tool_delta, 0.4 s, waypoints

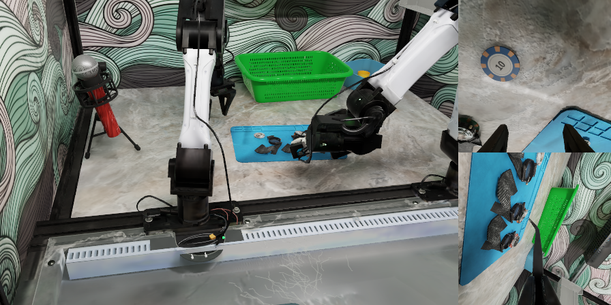R 242 462 897, -16 35 92, -36 -89 28, 8. L -29 503 1068, 6 100 -5, 83 -2 56, 55. Camera 557, 1 51 86, 100 -2 0

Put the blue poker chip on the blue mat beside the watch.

R500499500501501500492 L550468493505507527501
